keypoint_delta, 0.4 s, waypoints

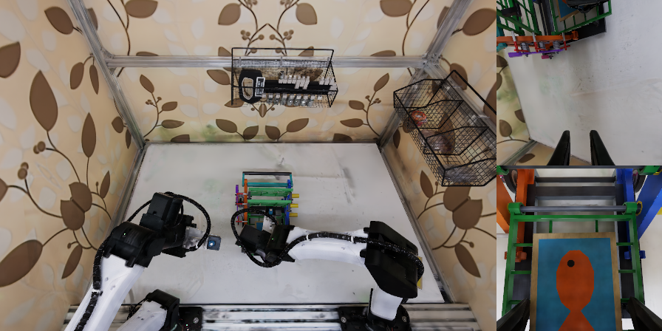R 64 825 355, 2 83 55, 100 0 -3, 93. L -158 677 312, 26 85 45, -18 50 -85, 18. Camera 898, 0 77 63, 100 0 0

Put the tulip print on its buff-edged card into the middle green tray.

R557372432511544416520523428 L502494500490504495487501504
